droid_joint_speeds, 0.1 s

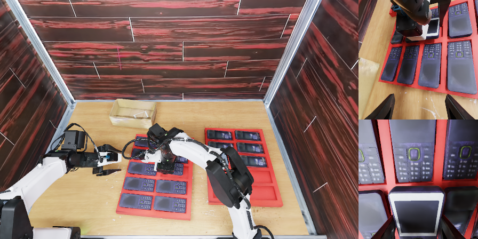R joints 44 114 90 -56 -4 -40, 293 -13 69, 7 15 -99, 99 -11 5, 53. L joints -1 77 47 -33 45 84, 288 179 130, 30 -71 -64, -92 -5 -38, 65. Camera -109 -79 879, 63 1 -77, 0 -100 -1

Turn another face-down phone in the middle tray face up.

[0.00, 0.02, 0.03, -0.01, 0.00, 0.01, 0.85, 0.00, 0.01, 0.01, 0.01, 0.02, -0.03, 0.28]
